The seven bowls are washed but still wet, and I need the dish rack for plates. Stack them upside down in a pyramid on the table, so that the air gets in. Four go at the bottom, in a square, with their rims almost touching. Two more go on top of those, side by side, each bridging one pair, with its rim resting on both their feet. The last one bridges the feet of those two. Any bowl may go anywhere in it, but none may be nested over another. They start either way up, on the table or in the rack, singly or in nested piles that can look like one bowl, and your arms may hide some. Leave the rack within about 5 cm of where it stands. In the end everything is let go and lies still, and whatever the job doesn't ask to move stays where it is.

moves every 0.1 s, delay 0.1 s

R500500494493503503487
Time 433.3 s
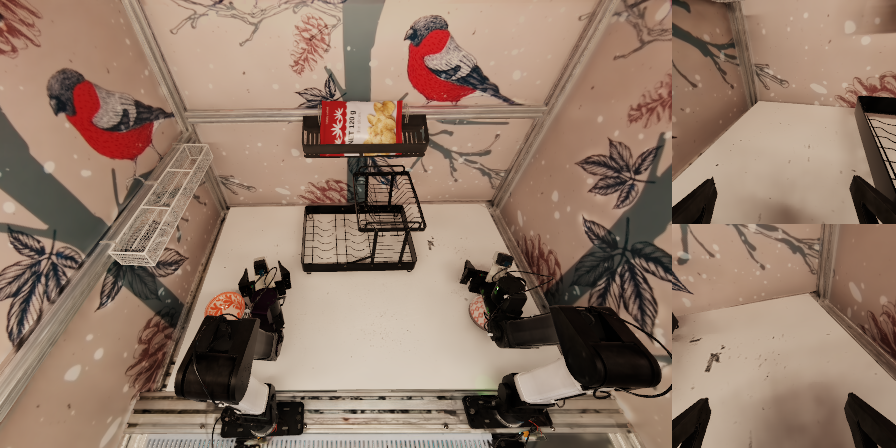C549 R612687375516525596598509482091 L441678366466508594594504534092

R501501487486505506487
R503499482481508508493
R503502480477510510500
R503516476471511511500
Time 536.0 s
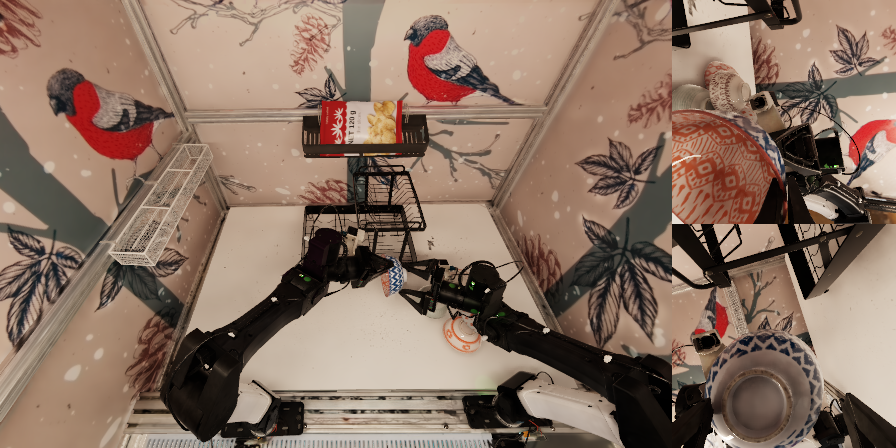C549 R543664349411516544503596471088 L531648350594525525527404497004

R498491504
R499496503
hold
hold
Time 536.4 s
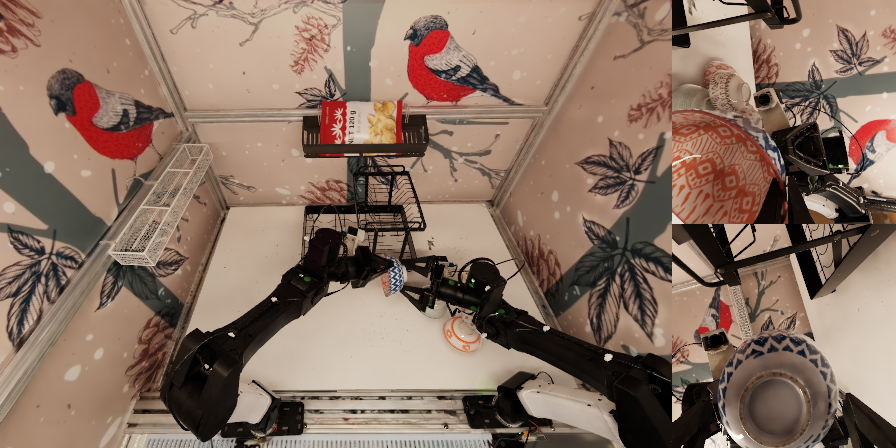C549 R542662350411514544502596472088 L531648350594525525527404497004

hold
hold
R500499501501500500460
R500499500500500500460
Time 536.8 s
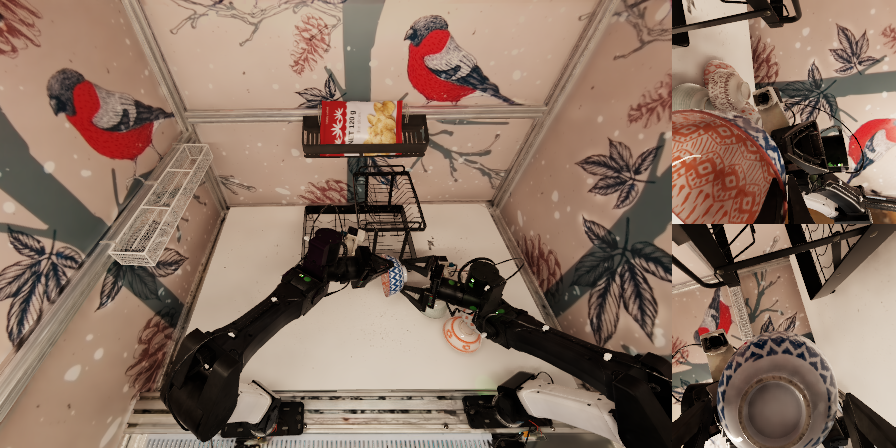C549 R542662351412515545502596473071 L531648350594525525527404497004

R500499500500500501460
R498498497500498501460 L502499497
R498499496500497501460 L502499498
R498499496500498501460 L502499498
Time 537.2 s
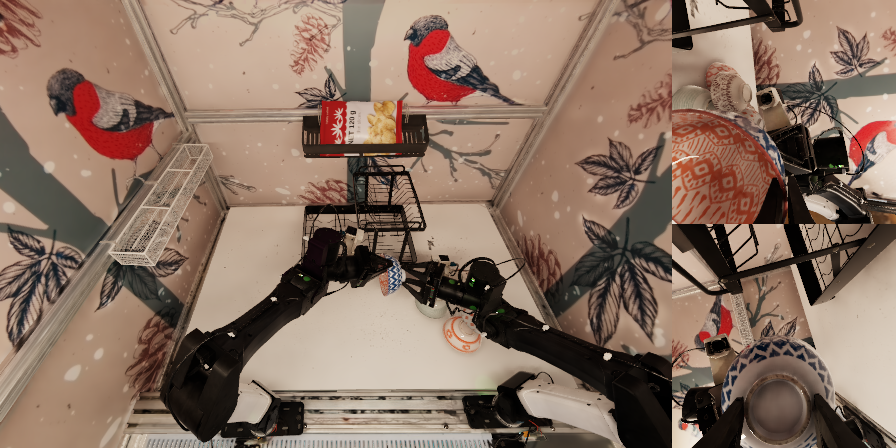C549 R543662352413515546502596473044 L531648350593525525527404497004

R498499496500498501460 L502499498
R498499496 L502499498
R498499497 L502499498
R498499497 L502499498
R498499497 L501499498
R498499497 L501499498
R498499497 L501499498
R498499497 L501499498
R498499497 L501499498
R498499497 L501499498
R498500497 L501499498
R498500497 L501499498
R498499497 L501499498
R498500497 L501499498
R498500497 L501499498500500499523
R498500497 L501499498500500499523
R499501498 L500502499500500500516
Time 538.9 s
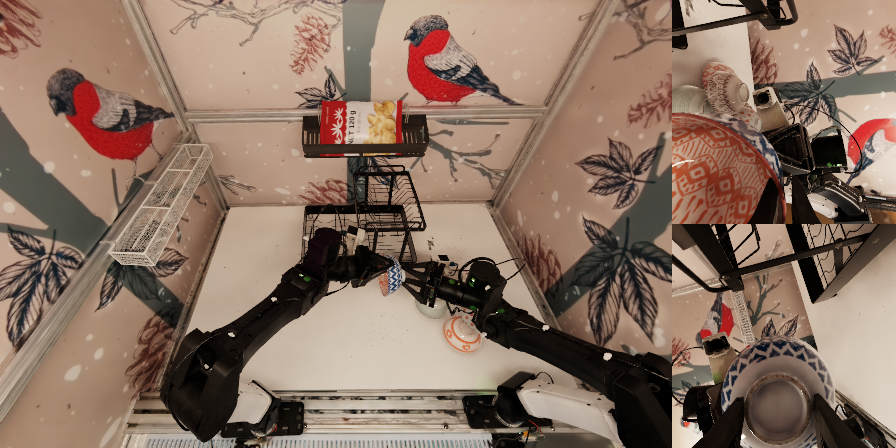C549 R542661350411513544501596474044 L532647349594523523525403495017

R505505505499503498490 L492508507497496503500
R506507507498505498490 L492509508497495503500
R506507507498505498490 L492509508497495503500
R514507506498504498490 L484509505501494510540
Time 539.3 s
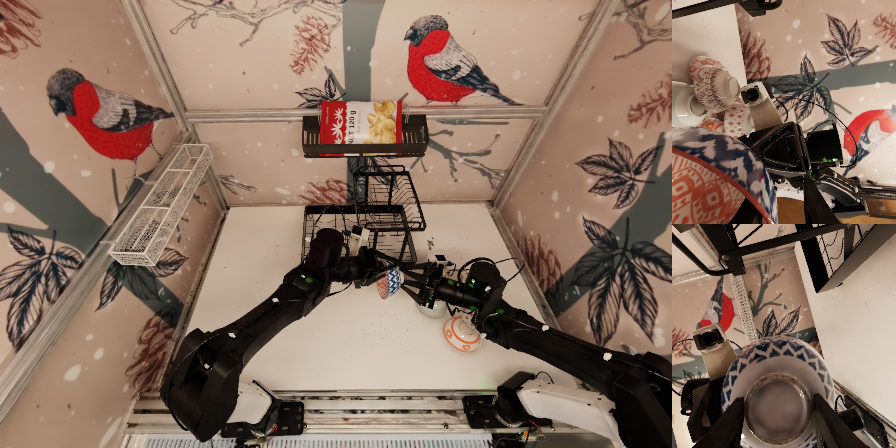C549 R541660349410511541501597475044 L533646348595522521523403493025

R524507506498503498490 L475508502505494516540
R530507503499503490490 L465498499510494520540
R529503496501500484490 L459488497513495522527
R517498491502497485490 L468492497510497518518
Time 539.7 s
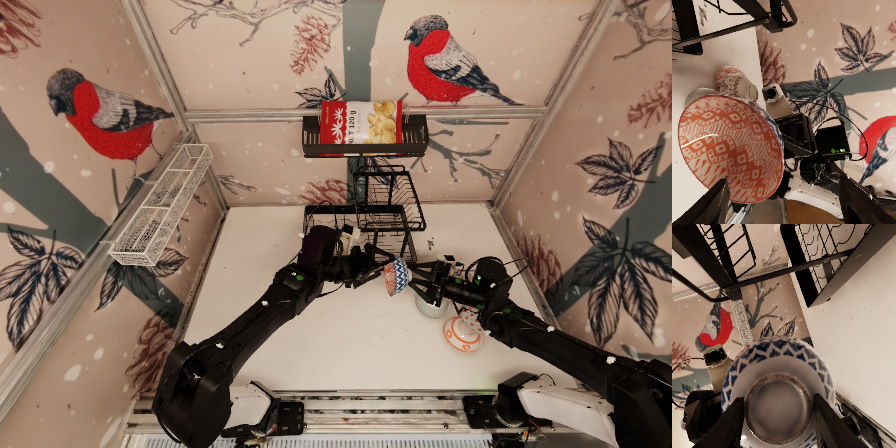C549 R549663352413519546506596471044 L524643348590532530537408489087

R517498494502497482490 L466503495508497520505
R519504496501497479490 L461513494506497522500
R518505497501498481490 L465514495505497519500
R519501496501498481490 L464515494504499513500
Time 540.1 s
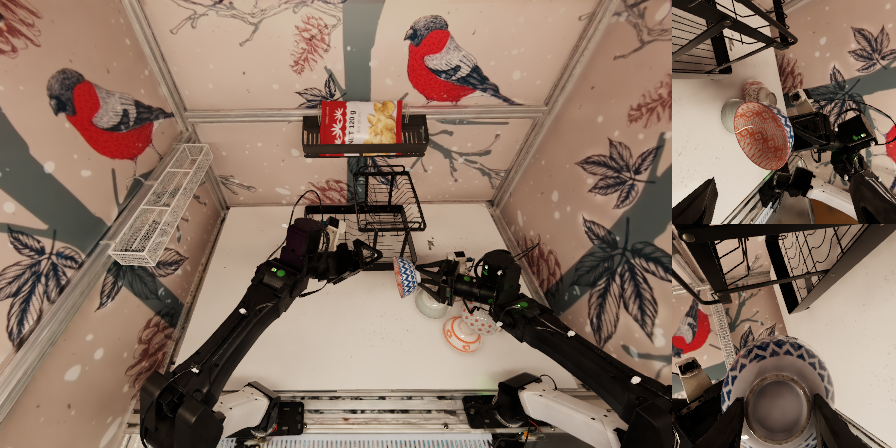C549 R555662352417533546523594474044 L514641347582544536552416483091

R519499494501498481490 L463520492502501508500
R521496496502499481490 L462524492500501505500
R525493496503500478490 L464529488498503504500
R528493494502500474490 L467529486498505502500
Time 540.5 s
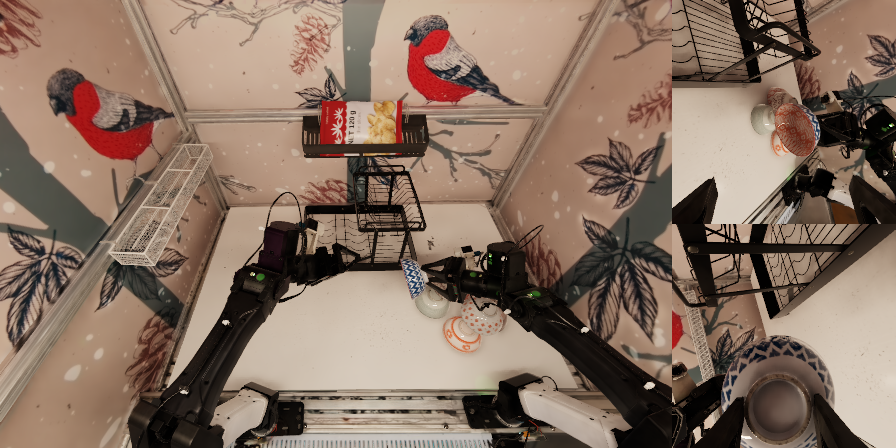C549 R559661351422544545537590475044 L502644347578547541557420483091

R522495494501500479490 L479521487498506501500
R524496493500500478490 L492514488498506501500
R528502492498501475490 L503507489499507500500
R533500494499501472490 L504506491499506500500
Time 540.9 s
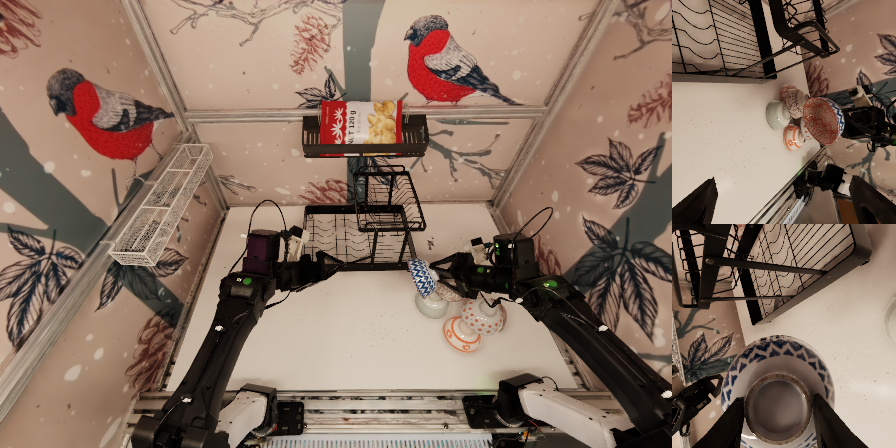C549 R564658351432557546554581478044 L494649346577548541558420483091

R536498495500501470490 L503506492498504500500
R538503495500501469490 L503506493498504500500
R539508494499501468490 L502506495498503500500
R539511494499501468490 L502505496
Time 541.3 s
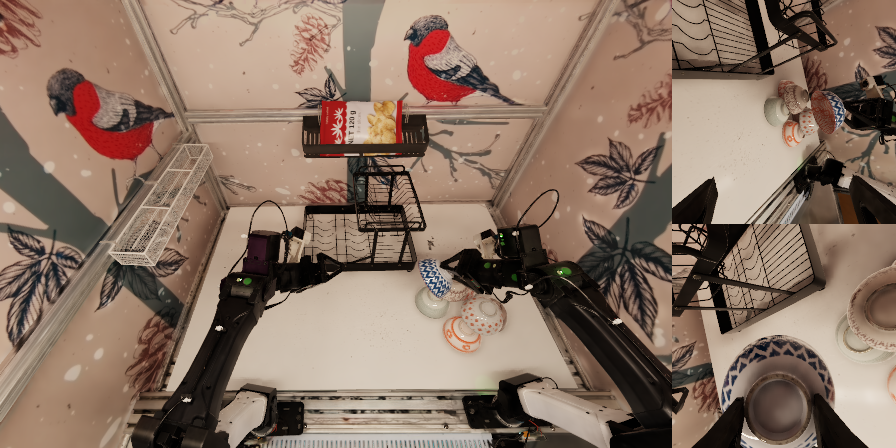C549 R572656351450572548573565479044 L495649345579548538558420481091

R539512496499501468490 L501504498
R538511497500501468490 L501502499
R537511499501501468490
R534509499501500470490
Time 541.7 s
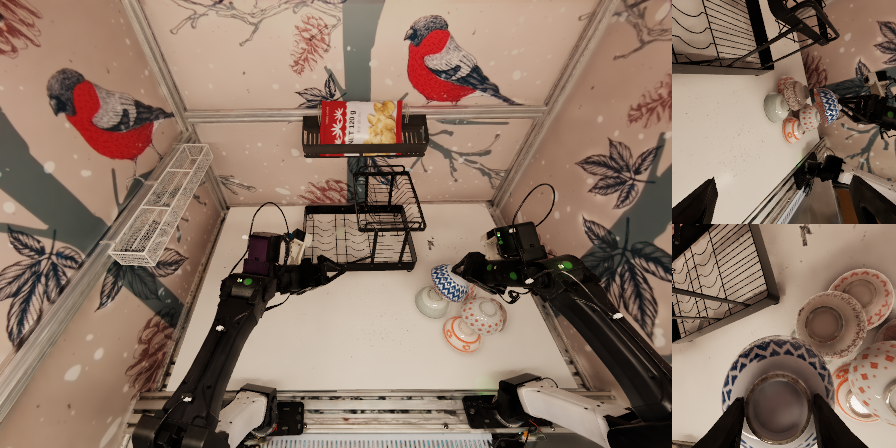C549 R582660351475584548590539479044 L495650344579548537557420481091

R532507500501501473490
R529506500501501476490
R522504498500501482490
R519505497499501484490
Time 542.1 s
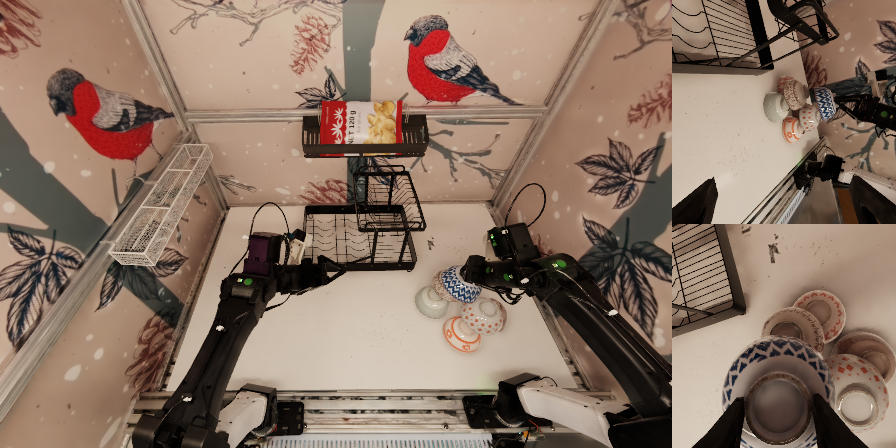C549 R588661352493586551596520480044 L495650344580548537557420481091

R517506496498501486490
R517507496498501486490
R517508496498501486490
R517509496498501486490
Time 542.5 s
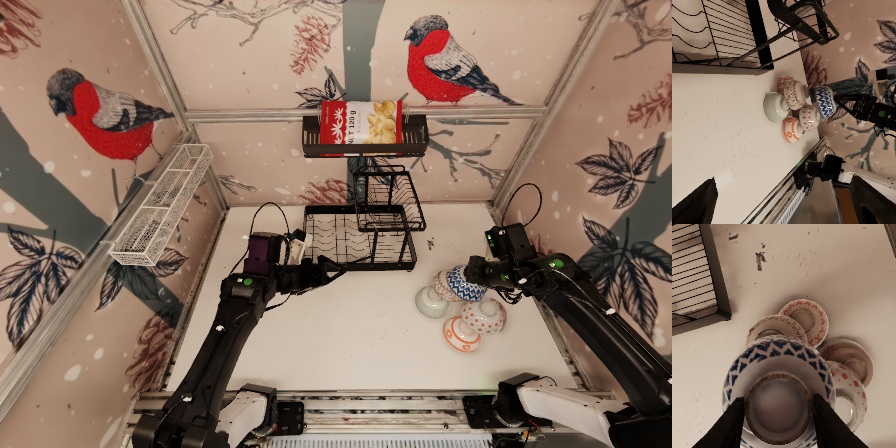C549 R591662353500586552597512480044 L495650344580548537557420481091

R517508496498501486490
R514506497499501489490
R511503497499501492490
R508502497499501494490
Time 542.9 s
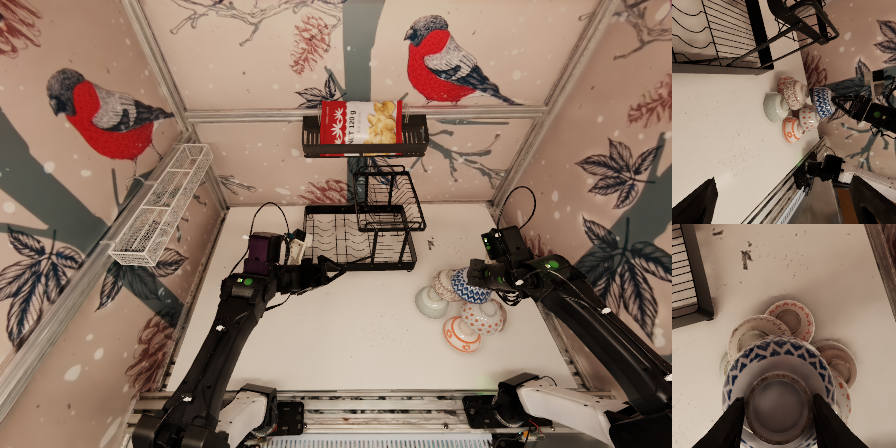C549 R593664353507586551598504480044 L495650344580548537557420481091

R507501497499501495490
R506501497499501496490
R506501497499501496490
R505501497499501496490
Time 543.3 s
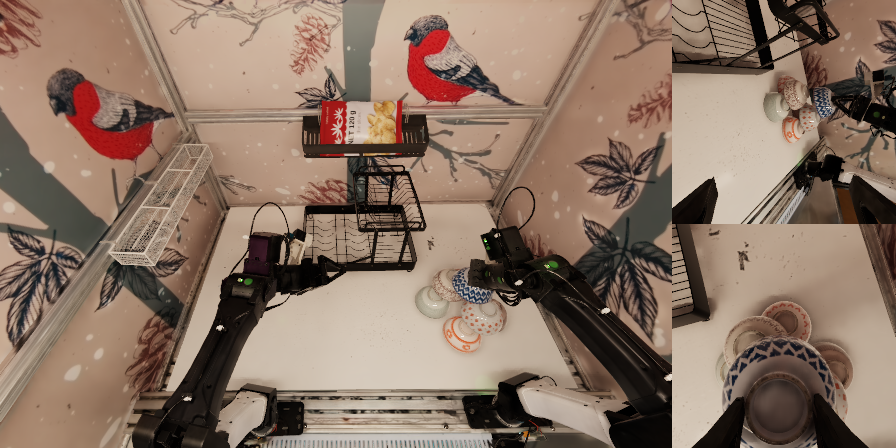C549 R594664353509585552598502480044 L495650344580548536557420481091

R504501497499501497490
R503502497
R502502497
R501502498
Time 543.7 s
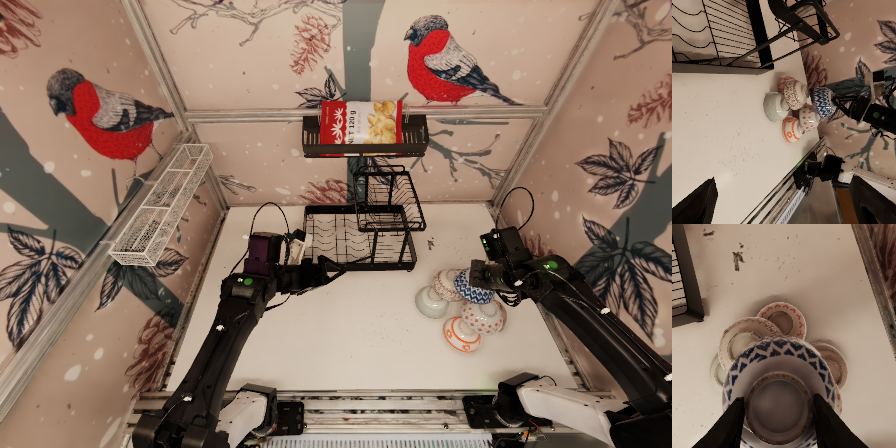C549 R595664352512585551598499479044 L495650344580548536557420481091

hold
hold
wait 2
R499504500
R499508500501500500490
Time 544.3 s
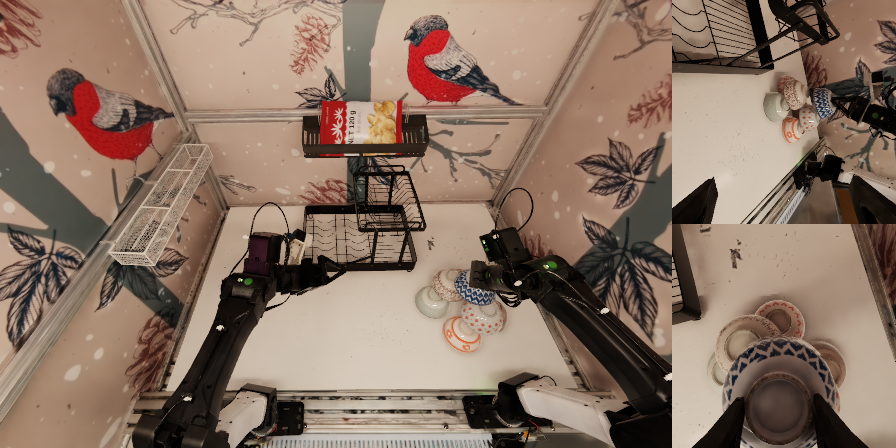C549 R595664352512586550598499479044 L495650344580548536557420481091

R498510501
R498507503504500501490
R497500506506500502490
R498499506507500502490
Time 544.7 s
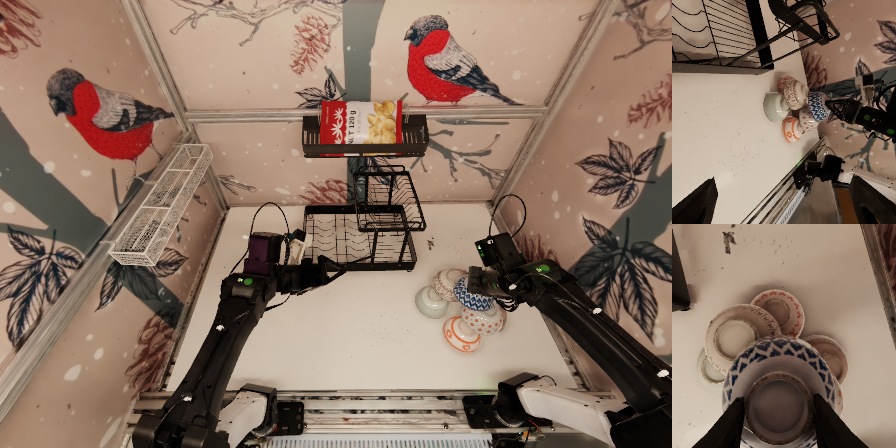C549 R595669351513586549598497480044 L495650344580548536557420481091

R497501506506500501490
R497503505505500501490
R498502504504500501490
R498502503
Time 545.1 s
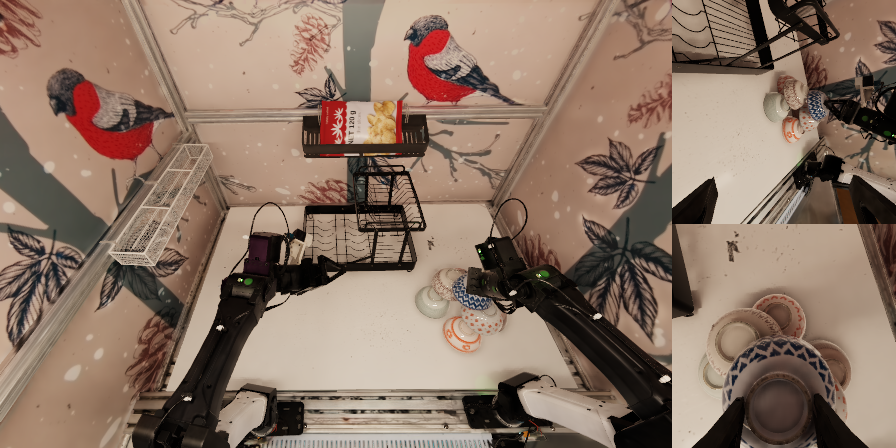C549 R595670351513584552598498480044 L495650344580548537557420481091

R498501502
R498501502
R499501502
R499501502
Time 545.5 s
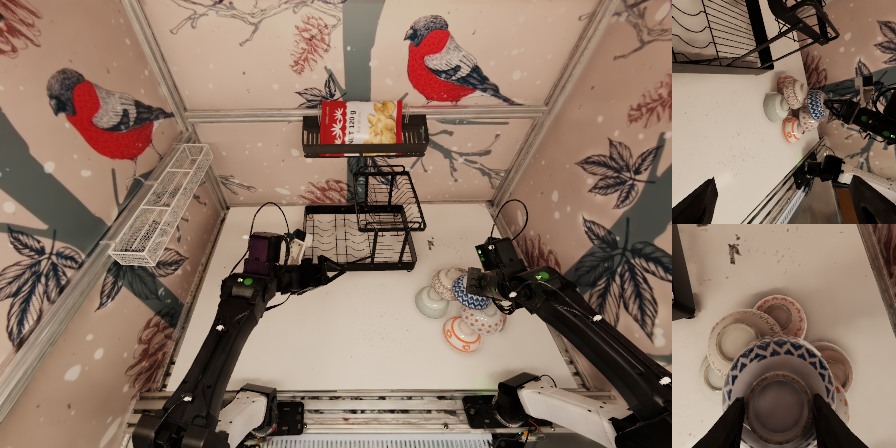C549 R595670351512584553598498480044 L495650344580548537557420481091

R499501502
hold
hold
hold
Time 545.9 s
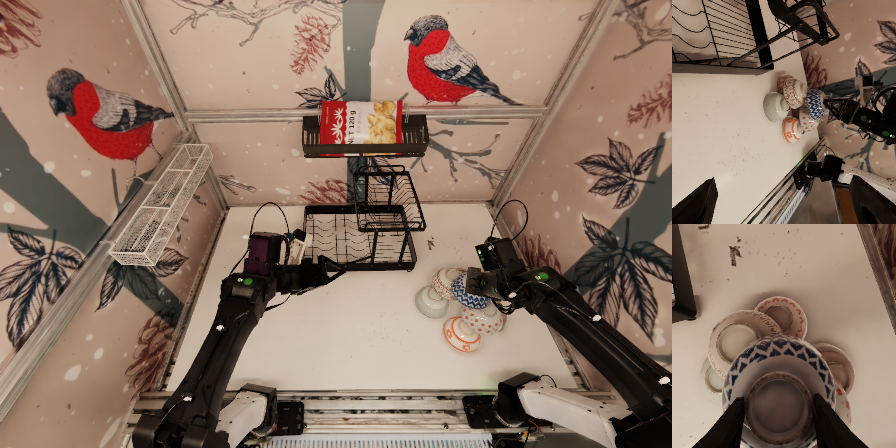C549 R594670352512583554598499480044 L495650344580548537557420481091

hold
R499500500499500500525
R499500500499500500525
R499500500499500500522
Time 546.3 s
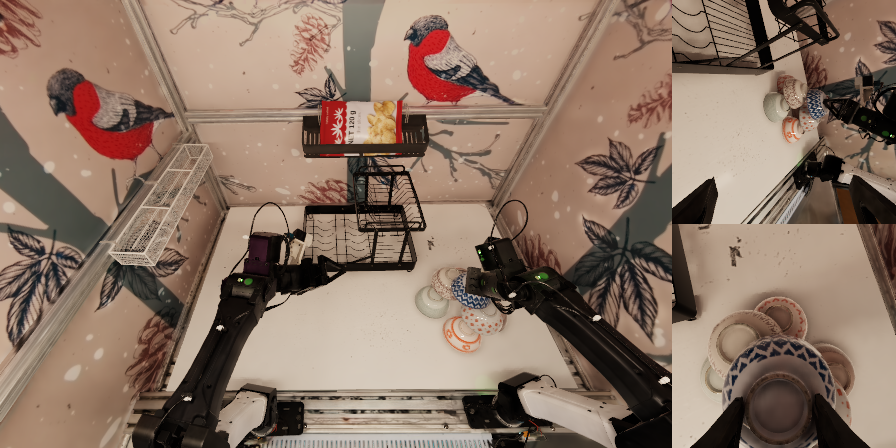C549 R594670352512584554598499480056 L495650344580548537557420481091

hold
hold
hold
R499488499
R500478499
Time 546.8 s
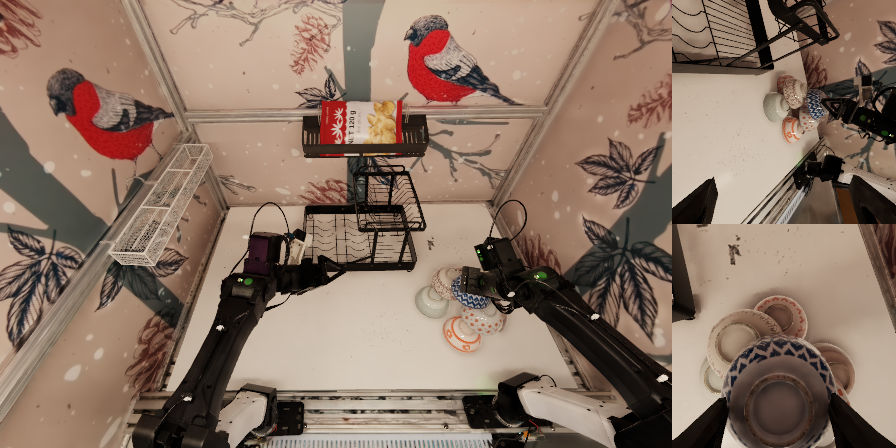C549 R594671352512584553598499479067 L495650344580548537557420481091

R505468493501500501524
R512465486501500500524
R520481473499500500513
R527494464
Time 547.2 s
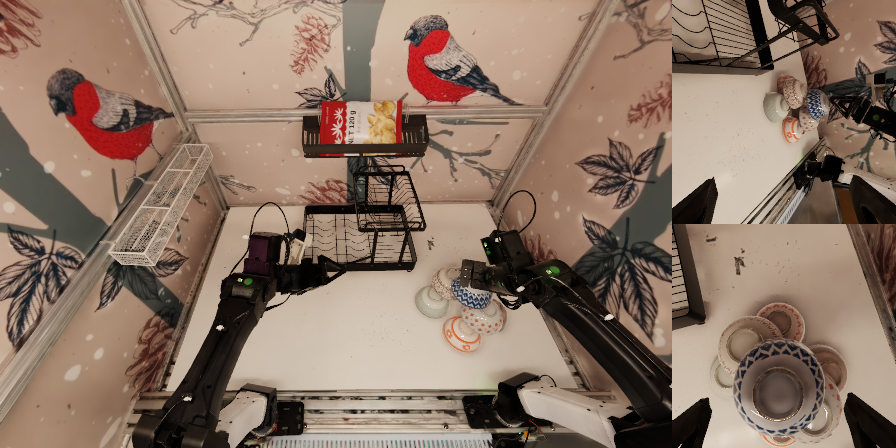C549 R596661350512583555598500478091 L495650344580548537557420481091

R525504465
R523515464496497499500
R521521466496496499500
R519520469496496499500
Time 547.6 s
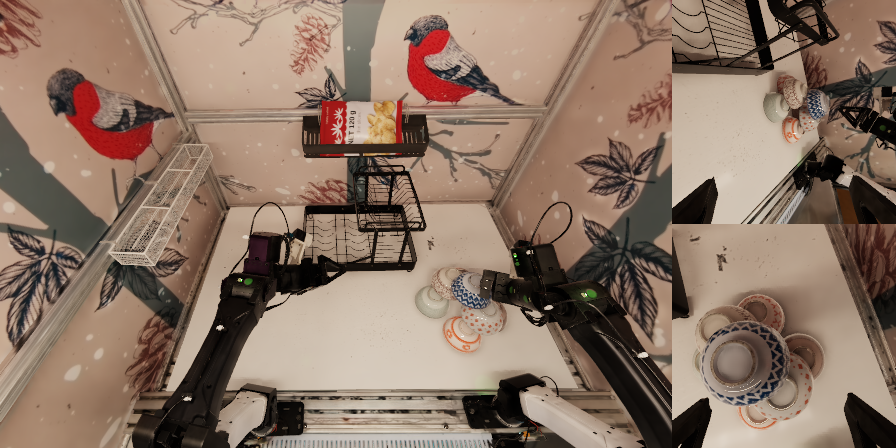C549 R606663340513583555597501475091 L495650344580548537557420481091

R518518470497495499500
R515516474498494500500
R513517475498494500500
R507514480498493500500
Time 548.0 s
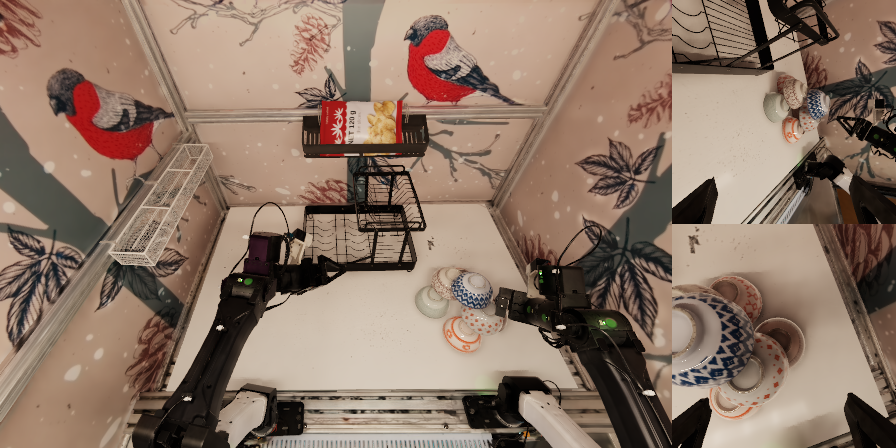C549 R614667331515583554596500473091 L495650344580548537557420481091

R503511485498492500500
R502511488498492501500
R502511489498493501500
R500508490499493501500
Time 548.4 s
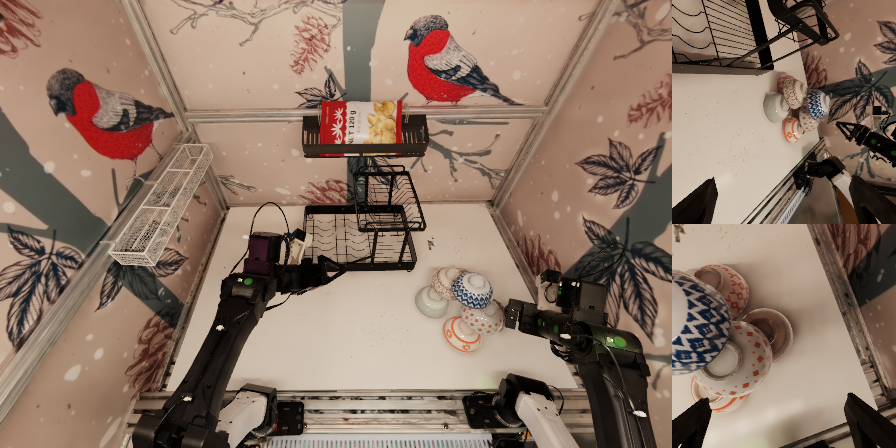C549 R618669326516583554596499473091 L495650344580548537557420481091

R498507492500493501500
R498507492500494501500
R498507492500494501500
R498507493500494501500
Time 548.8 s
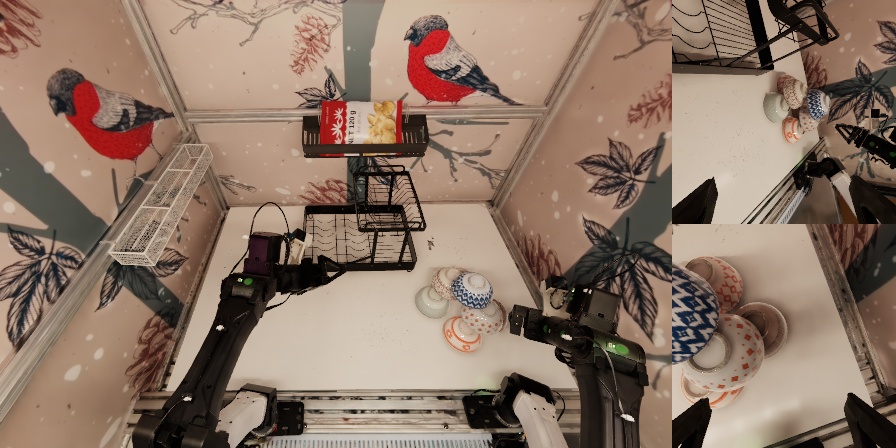C549 R619670324515583554597499475091 L495650344580548537557420481091

R497506495500494501500
R495505497500495501500
R493503499500495501500
R494503499500496501500
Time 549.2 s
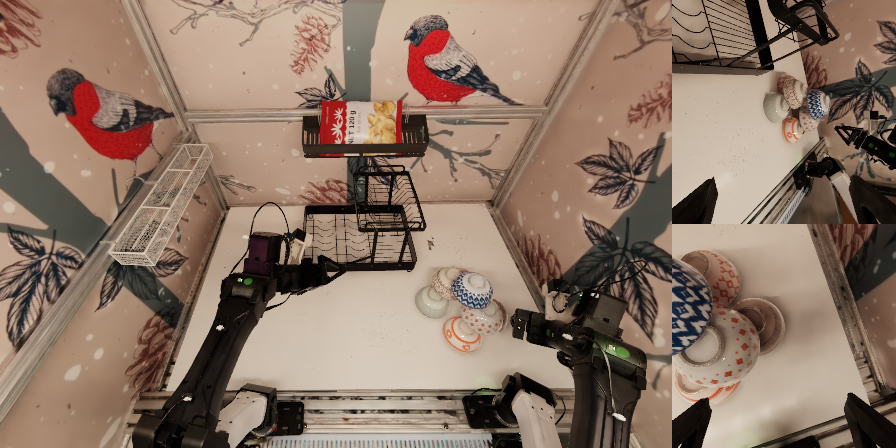C549 R620671323515583554597498476091 L495650344580548537557420481091

R495503499500497501500
R495503499500497501500
R496502499
R497502499
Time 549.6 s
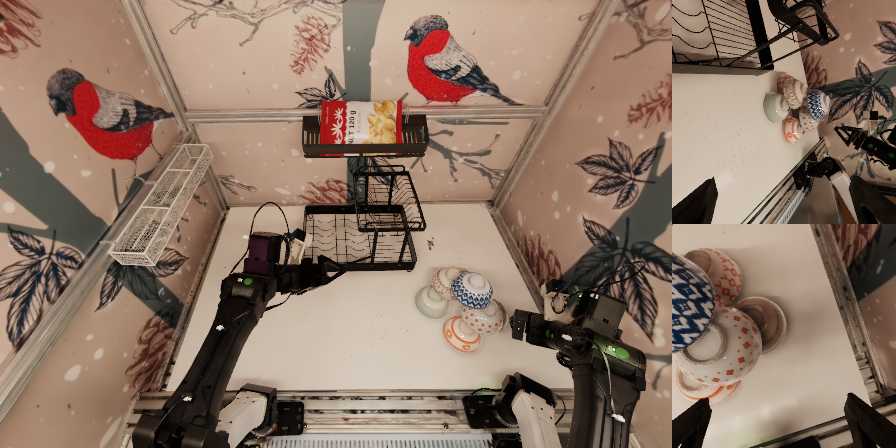C549 R619672323514583554597499477091 L495650344580548537557420481091

hold
hold
hold
hold
